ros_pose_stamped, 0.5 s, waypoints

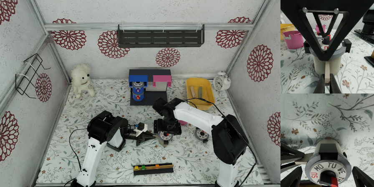R 281 -80 79, 1 1 -100, -8 -100 -1, 89. L 282 -14 36, -9 -99 -7, -100 9 1, 7. Camera -124 62 897, 64 -1 -77, -2 -100 0
right_pose: {position: {x: 0.2809, y: -0.0797, z: 0.0793}, orientation: {x: -0.999, y: 0.039, z: -0.005, w: 0.005}}
right_gripper: {position: 0.0889}
left_pose: {position: {x: 0.2817, y: -0.0142, z: 0.0362}, orientation: {x: 0.496, y: -0.539, z: 0.455, w: 0.507}}
left_gripper: {position: 0.0066}

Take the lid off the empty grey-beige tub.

right_pose: {position: {x: 0.2786, y: -0.0818, z: 0.0705}, orientation: {x: -1.000, y: 0.030, z: 0.000, w: 0.000}}
right_gripper: {position: 0.0895}
left_pose: {position: {x: 0.2818, y: -0.0143, z: 0.0362}, orientation: {x: 0.496, y: -0.538, z: 0.455, w: 0.507}}
left_gripper: {position: 0.0000}
